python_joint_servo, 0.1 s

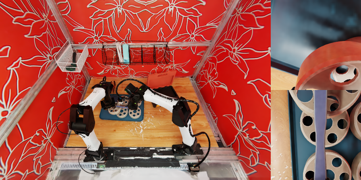R joints 50 119 107 -58 -10 -30, 291 81 130, 9 38 -92, 99 -16 3, 12. L joints -12 101 80 -70 -1 -29, 312 241 98, -1 0 -100, 30 -95 -1, 41. Camera -143 45 865, 64 -2 -77, -5 -100 -2
right.servo_j([0.871, 2.074, 1.874, -1.015, -0.176, -0.515])
right.gripper.move(0.012)
left.servo_j([-0.212, 1.767, 1.395, -1.216, -0.010, -0.513])
left.gripper.move(0.041)

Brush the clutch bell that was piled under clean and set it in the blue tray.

right.servo_j([0.860, 2.072, 1.824, -1.057, -0.169, -0.520])
right.gripper.move(0.000)
left.servo_j([-0.210, 1.762, 1.397, -1.210, -0.012, -0.508])
left.gripper.move(0.020)
